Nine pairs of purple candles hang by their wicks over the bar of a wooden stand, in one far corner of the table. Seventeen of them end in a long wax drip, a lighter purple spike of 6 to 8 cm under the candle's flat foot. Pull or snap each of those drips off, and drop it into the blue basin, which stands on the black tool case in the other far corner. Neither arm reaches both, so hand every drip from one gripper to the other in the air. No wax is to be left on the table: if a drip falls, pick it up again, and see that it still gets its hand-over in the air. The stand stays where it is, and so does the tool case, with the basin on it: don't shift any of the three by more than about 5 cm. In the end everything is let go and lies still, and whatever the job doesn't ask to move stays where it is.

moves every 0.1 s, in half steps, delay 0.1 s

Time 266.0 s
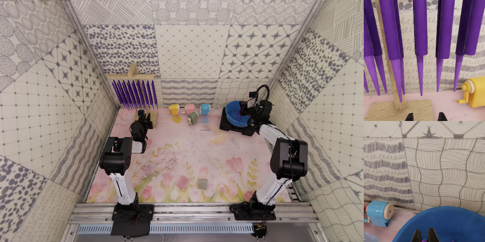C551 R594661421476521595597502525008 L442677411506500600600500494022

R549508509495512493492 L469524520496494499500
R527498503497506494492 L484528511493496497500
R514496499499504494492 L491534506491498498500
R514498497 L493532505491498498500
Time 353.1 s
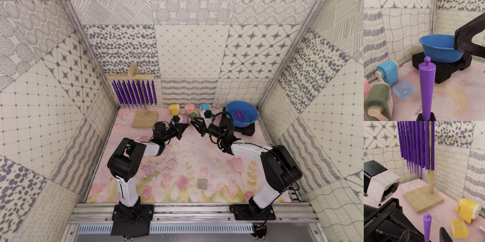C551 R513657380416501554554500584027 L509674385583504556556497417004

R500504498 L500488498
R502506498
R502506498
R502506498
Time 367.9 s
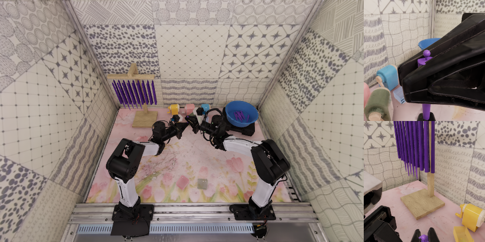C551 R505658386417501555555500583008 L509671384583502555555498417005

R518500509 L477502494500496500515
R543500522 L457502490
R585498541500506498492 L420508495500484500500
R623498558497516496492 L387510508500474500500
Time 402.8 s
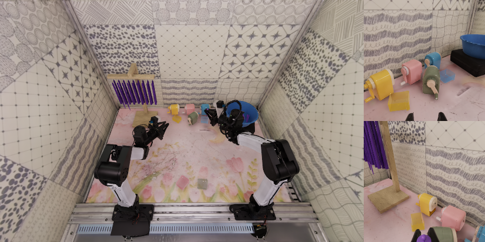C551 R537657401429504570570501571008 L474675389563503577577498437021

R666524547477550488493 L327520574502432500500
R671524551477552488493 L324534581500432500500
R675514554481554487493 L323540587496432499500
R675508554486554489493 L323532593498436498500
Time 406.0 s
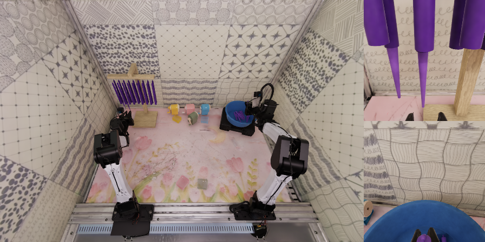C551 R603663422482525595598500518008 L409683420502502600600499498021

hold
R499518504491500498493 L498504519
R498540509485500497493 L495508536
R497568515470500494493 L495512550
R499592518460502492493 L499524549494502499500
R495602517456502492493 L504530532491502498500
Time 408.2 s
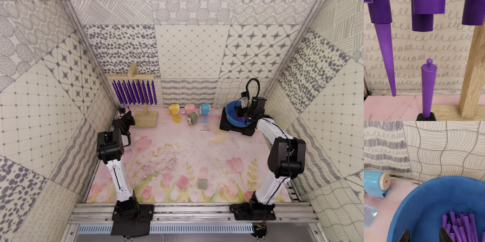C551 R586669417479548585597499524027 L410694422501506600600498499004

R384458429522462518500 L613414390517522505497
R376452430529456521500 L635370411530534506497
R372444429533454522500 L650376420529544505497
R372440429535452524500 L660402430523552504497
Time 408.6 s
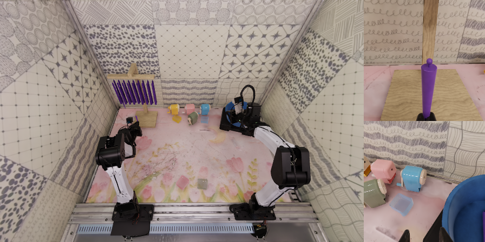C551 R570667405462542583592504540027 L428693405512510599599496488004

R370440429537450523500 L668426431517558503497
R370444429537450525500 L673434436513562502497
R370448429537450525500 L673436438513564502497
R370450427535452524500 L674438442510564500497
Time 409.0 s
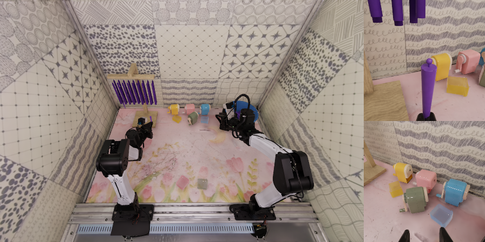C551 R551664396440527576579506561027 L454684397540505592592496460004

R370448429535454524500 L672444442506562501497
R373452435530458521500 L673444448506560501497
R378464440526462519500 L671436455508558500497
R397484453519474515500 L654438462510548500497
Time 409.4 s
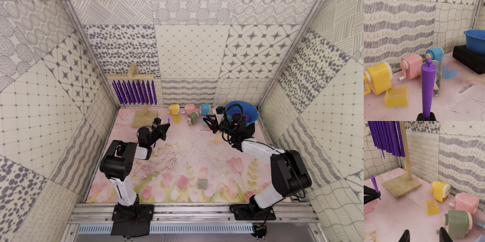C551 R530658386423510563563502578027 L483680390567505574574495433004

R412496464512482512500 L636444466508540500497
R438500475505490507500 L601462472506528501497
R457498486503498506500 L572476480504520501497
R479496498 L537492489502510502497
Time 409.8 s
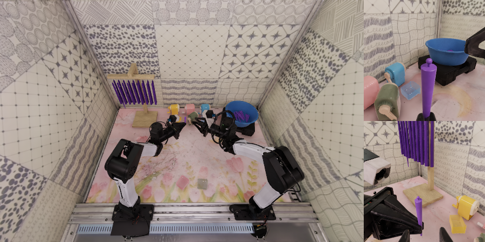C551 R515658380415503553553499585027 L506672385582501558558497419004

R491494504 L513496495
R497496505 L502492498
R499496504 L498486498
R496496503 L496484499506500501497
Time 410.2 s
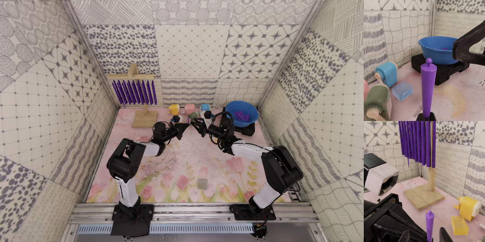C551 R514658380416502554554499584027 L509673384583503556556496417004

R496496503 L498484498506502501497
R496496501 L500484498506502499497
R498496500 L500484498
R498496498 L498486498
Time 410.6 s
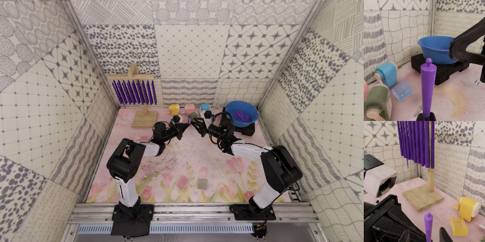C551 R514658380416502554554500584027 L509673384583503555555497417004

L498486498
L498486500
L498488500
L496488501
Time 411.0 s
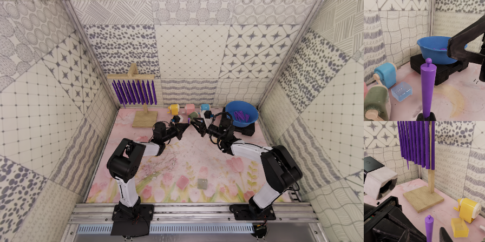C551 R513657380416501554554500584027 L510673384584503555555497416004

L498490500
L498492500
L498494500
L498496500
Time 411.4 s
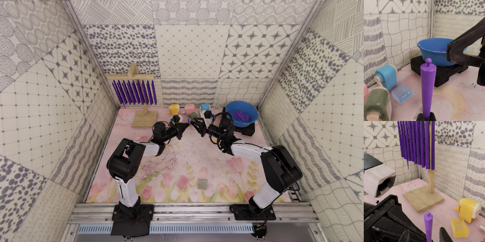C551 R513657380416501554554500584027 L509672384584502555555498416004

hold
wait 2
R489502508
R479502516
R465506527
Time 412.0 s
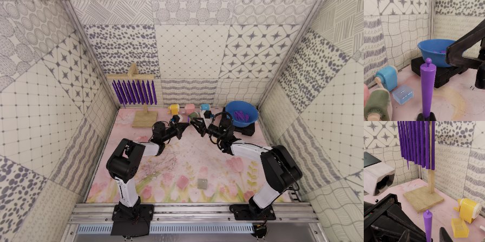C551 R513657380416501554554500584027 L509671384584501555555498416004

R459510532
R465514527
R472516524
R487510515
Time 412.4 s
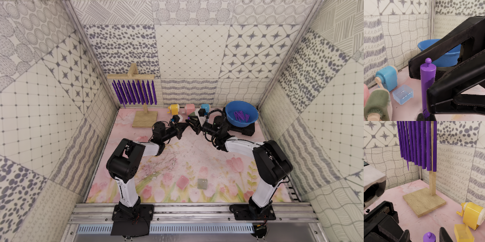C551 R506659384416501554554500584027 L509671384584501555555498416004

R496502509
R501496504
R500494502
R500494502
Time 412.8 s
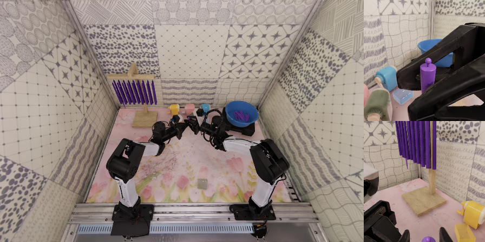C551 R505660386416502554554500584027 L509671384584501555555498416004

R500494502
R500494502
R500496500
R500498500500500500472
R500500500500500500472
R500500498500498500489
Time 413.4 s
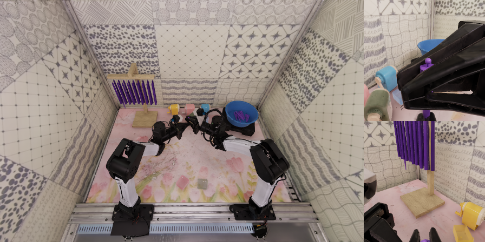C551 R505660386417501555555500583009 L509671384584501555555498416004

R497500496500498500493
R498500498500498500493
R498500498500498500493
L500502500500500502519
L498502498500500502519
R516500507 L475502495498498500515
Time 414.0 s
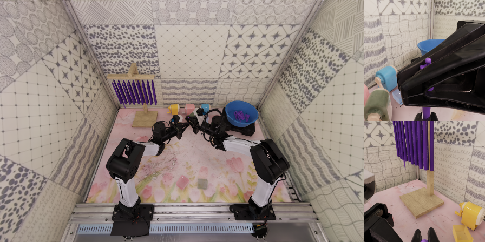C551 R505660386417501555555500583008 L509671384584501555555498416014

R534502518 L451502491500496500500
R570502535498504498493 L412508497500486500500
R601500548498510498493 L384516500498480500500
R629500555495520497493 L364520512500470500500
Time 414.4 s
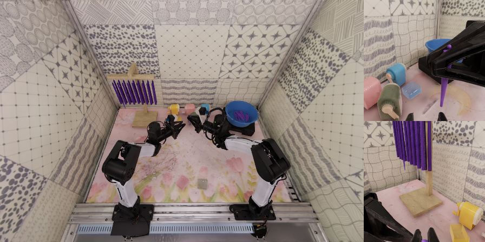C551 R511659389417501555555500583008 L499671385580502560560498420022

R638498551491526494493 L352518523502464500500
R643498544488532492493 L349518531502458500500
R648496539486536492493 L348518537502454500500
R650498536486540490493 L349518543502448500500
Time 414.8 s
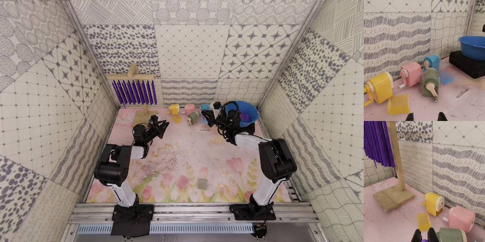C551 R533659400426504567567501574008 L474673390565502576576497435022

R654508537484544489493 L348520548502446500500
R655514541482548489493 L346528554500444500500
R659510543482550489493 L345540561496442501500
R660502547486552489493 L342542569496444499500
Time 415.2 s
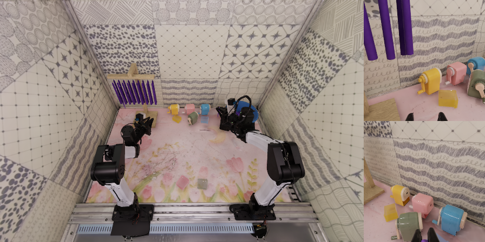C551 R556660407442511581581504558008 L449674397541500591591499459022

R662498546488552488493 L343534573498444500500
R661504544488548488493 L341532574500450500500
R660516547484546489493 L343534573498454500500
R645532543482540491493 L358538568498468498500
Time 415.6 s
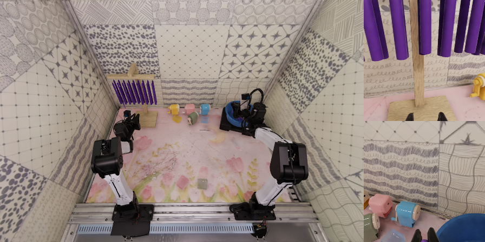C551 R580657415464516592593501537008 L424676409514500599599500486022

R628546538480534494493 L376542563495478497500
R594546525483524495493 L411546548493490497500
R572538517487518494493 L442548538491498496500
R544524508489510496493 L478548521489502496500
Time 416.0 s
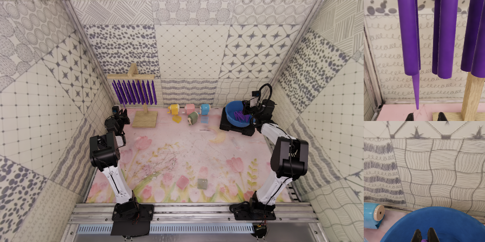C551 R598660422478521595598501522008 L403676418500497600600501500022

R527516503493508495493 L498544513489504496500
R518514499493506497493 L507544507491504496500
R516516497493506497493 L507542505491504496500
R516516497493504497493 L507540505493504495500
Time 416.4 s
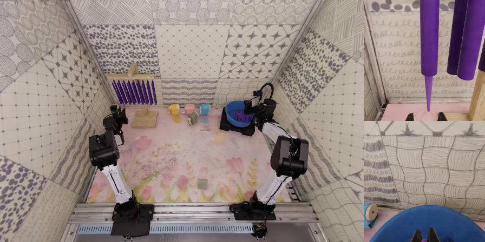C551 R601661423480523595598501520008 L401677420499499600600501501022

R516516497493504497493 L507540505493504495500
R514512497496504499493 L505534505493504497500
R512508500 L505522503
R506506501 L502506502
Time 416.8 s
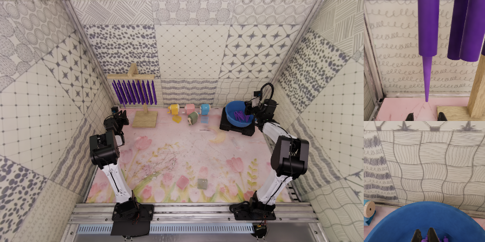C551 R602662422482525595598500519008 L401682420501502600600499499022

R502504500 L502496502
L500496502
hold
hold
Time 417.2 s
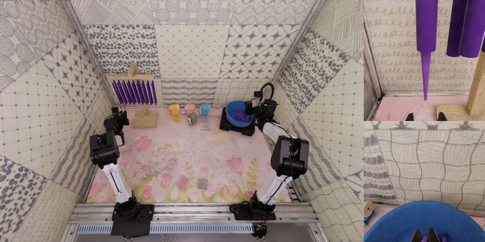C551 R603662422482525595598500518008 L401682420502502600600499498022

hold
R499522504494500499493 L501500518
R498542509485500497493 L501500536
R497570515471500495493 L499502549
R495586517460500493493 L501508549
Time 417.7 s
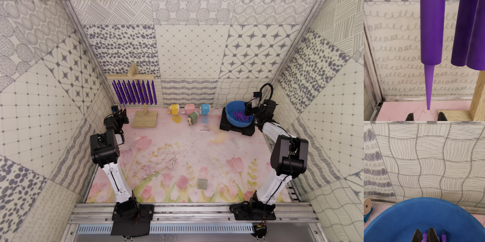C551 R603666423483529594598500518008 L400681424502500600600500498022

R495588515460500492493 L502514530495498497500
R490588510460500492493 L501516514495498497500
R486570501471498495493 L498514502495496497500
R485548497481498498493 L496510501496496499500
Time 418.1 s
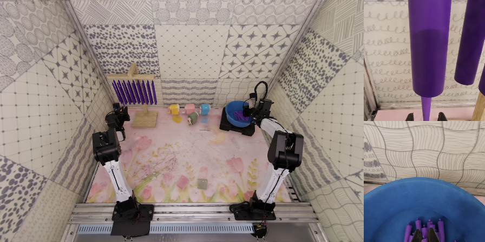C551 R604678427486546588599500516008 L401681429503500600600500497022

R489524494492498500515 L496508501496496499495
R489510498498498498515 L498508500496496499495
R489504498498498498512 L498506500498496498480
R489502498 L500502500500498500483
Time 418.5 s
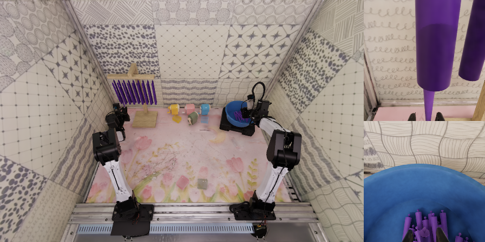C551 R604682426486551585599500516022 L401682429502502600600499498012

R481488496498496500506 L500500500500500500495
R474474491500496500506
R455452480 L500510500
R439428471 L500520500
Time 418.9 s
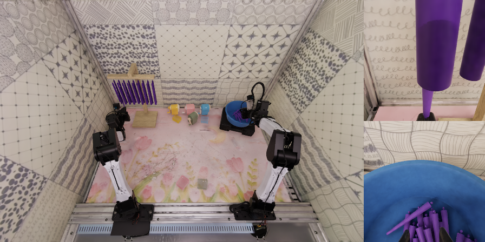C551 R603683425486553584599500516027 L401682429501502600600499499003

R418408453507494503500 L503528485
R402396437511490504500 L504534469
R394410425514482510500 L524536434
R391432421515476513500 L541534407493500497498
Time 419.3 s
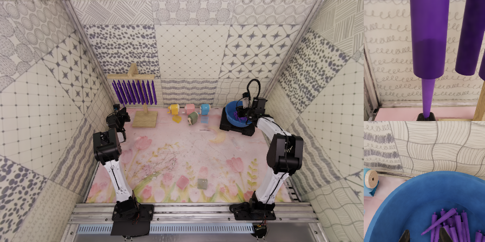C551 R591672420482550585598499521027 L402684427501499600600500499003

R387450422518470517500 L578510389496508499498
R379452424522462520500 L601442393511514504498
R372444427529456523500 L630398412524528508498
R368434426533452524500 L642394422526536507498
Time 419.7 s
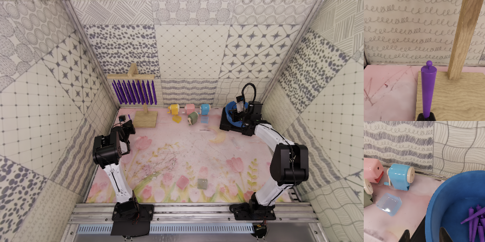C551 R575669409468545583594503535027 L414695409505512599600495495003

R366432426537450525500 L652416432521544504498
R365432424537448525500 L656438433515548503498
R365438424537448525500 L662446440511554502498
R365438424537448525500 L666446441511556502498
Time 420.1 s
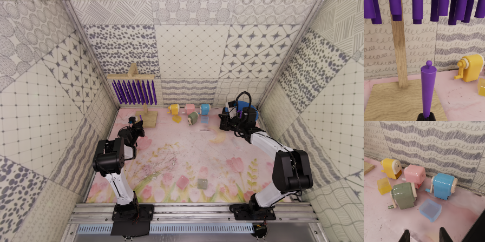C551 R556666399446532578583506555027 L438685400526505596597497474003

R365440424537450525500 L667448445509558502498
R367442424536452526500 L667456445506558501498
R372446429533458524500 L665466448502558502498
R377458434529462521500 L662466452502556502498
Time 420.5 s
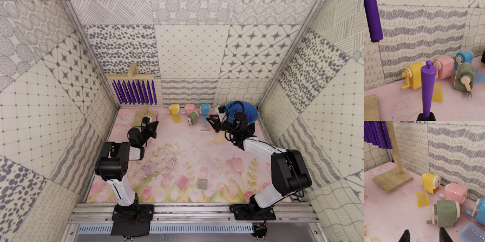C551 R535661389427515566567503574027 L465679393553502585585497447003

R392474448520472517500 L663458458504552501498
R408486459512480512500 L662450463506550501498
R435490470506490509500 L645458468506542501498
R454488482503496507500 L625468472504534501498
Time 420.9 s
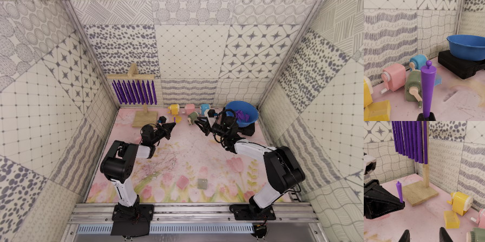C551 R518659381416505555555500584027 L492674387574502567567497426003

R476486492503500507500 L590486481500524502498
R487486498503502506500 L567500487496516503498
R494484499503502506500 L533504494496508503498
R495484497503500506500 L514502497
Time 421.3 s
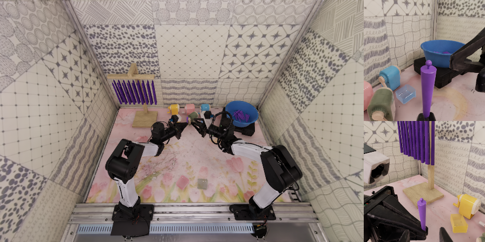C551 R514659380416504554554499584027 L508671384583501556556497417003

R493484495503500506500
R493484495
R495486495 L498496502
R497490496 L498496502
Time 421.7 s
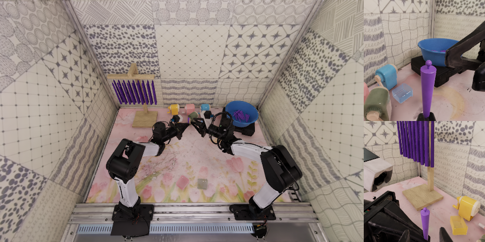C551 R514658380416502554554499584027 L509672384583502555555497417003

R500494500 L498496502
R500496500 L500496500
hold
hold
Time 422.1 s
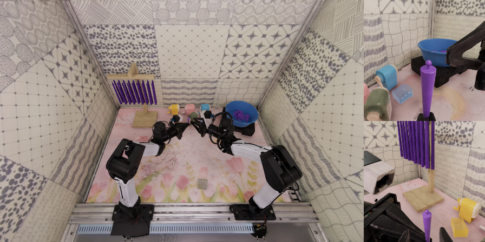C551 R513657380416501554554500584027 L509671384583502555555497417003

R489500506
R478502514
R464506525
R457518533
R463524532
R472524526
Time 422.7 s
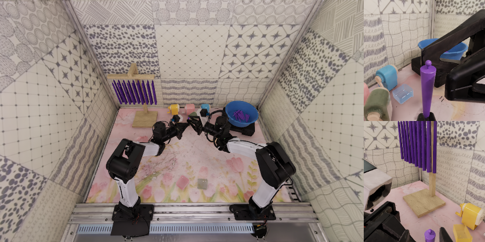C551 R508657383416500554554499584027 L509671384583502555555497417003

R485516517
R494508509
R499504504
R499504504
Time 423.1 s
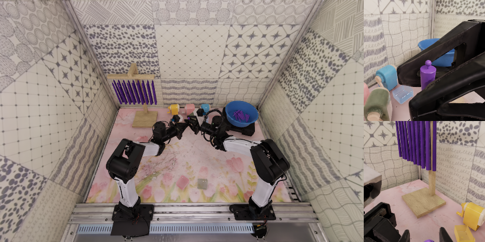C551 R505659385416501554554500584027 L509671384583502555555498417003

R499506504
R499506504
R498506502
R500504502
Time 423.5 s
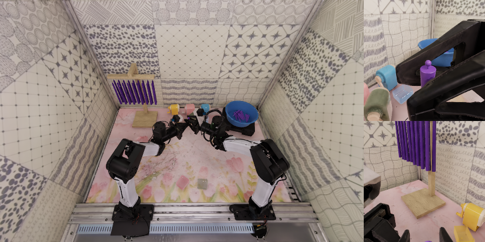C551 R505660386416501554554500584027 L509671384583502555555498417003

R500502500500500500472
R500502500500500500472
R500502500500498500490
R497502496500498500493
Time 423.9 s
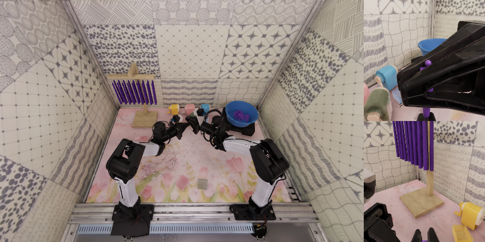C551 R505660386417501555555500583008 L509671384583502555555498417003

R498500498500498500493
R498502498500498500493
R497502496 L498498500500500500520
R500502498 L496498499500500500520
R520500508 L489498494500498500515
R541498521 L480498492500494500500
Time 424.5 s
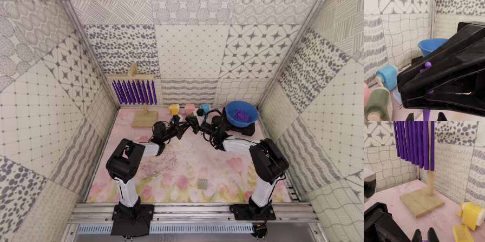C551 R505660386416501555555500584008 L509671384583502555555498417021

R583496537498506498493 L467498486500488500500
R619496554495514497493 L456498482502484500500
R646496559493526495493 L448492482504478499500
R655492554489532494493 L444488484504474499500
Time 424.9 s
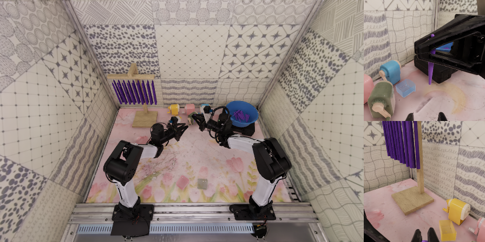C551 R518661394419502559559500581008 L505673382581504559559497419022

R659488545488538492493 L438488484506468499500
R664486539486542490493 L434488484506464499500
R667494541486548489493 L430490487506460499500
R670504545481552487493 L429490489504458499500
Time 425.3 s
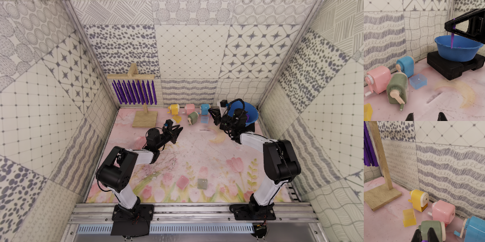C551 R543659403432506573574503568008 L497672379572504569570497428022

R672506548481554487493 L427490492506458499500
R675498552483556487493 L427490492504460499500
R677496549488554488493 L431494491504464499500
R677504549485552487493 L433496491504466499500
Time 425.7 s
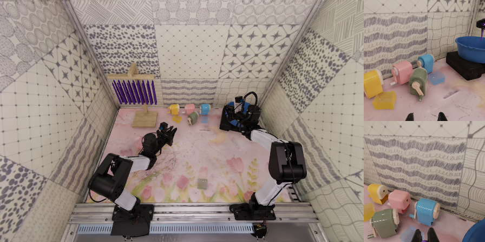C551 R570660412454515588589504546008 L488671377558503581582499442022

R664520546484546489493 L439498491502472500500
R649536544482540489493 L446498492502476500500
R612542531482528493493 L456496492502480500500
R583534521487520494493 L466500492502486500500
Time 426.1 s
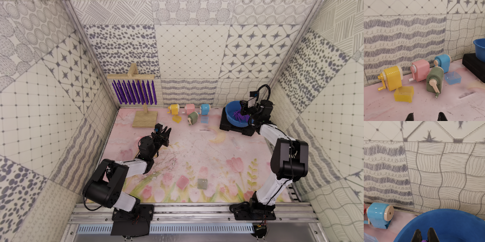C551 R594659420475520595597501525008 L480670376547502588588499453022

R549522509491512496493 L476506492500490500500
R527510501493508495493 L483506495500494500500
R516506499495506495493 L489504494
R516506497495506495493 L493502493
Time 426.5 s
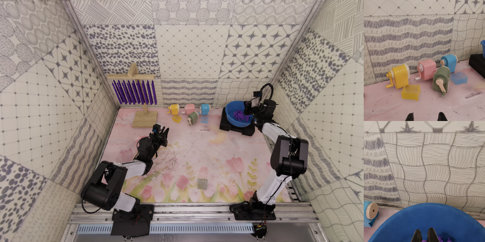C551 R601662423480523595598502521008 L477671376543502590590499457022

R516504497497506496493 L493502493
R514504497497506496493 L493502493
R512502498497504496493 L495500495
R510502498 L495494497
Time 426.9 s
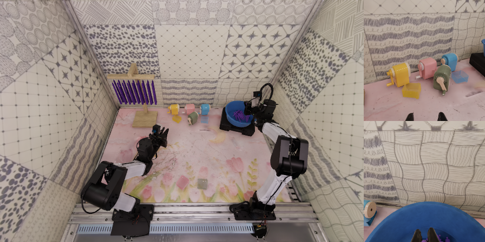C551 R601663423481525595598501519008 L477672375543503590591499457022

R508498498 L498494498
R504496499
R502494500
R500494498
